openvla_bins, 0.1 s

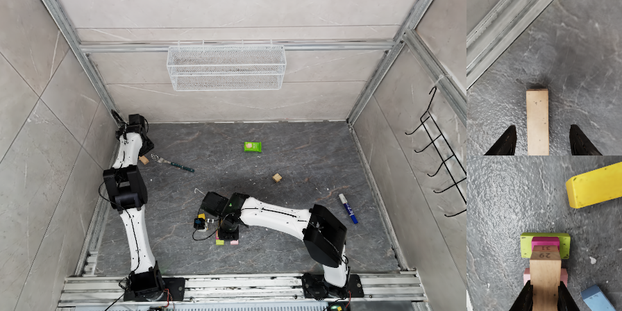R -27 279 893, -15 55 82, -1 -83 56, 23. L -419 -13 1110, -29 29 91, 69 -59 41, 48. Camera 964, 0 -55 -83

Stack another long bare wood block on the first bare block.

128 128 128 128 128 128 134 128 126 126 128 128 128 135
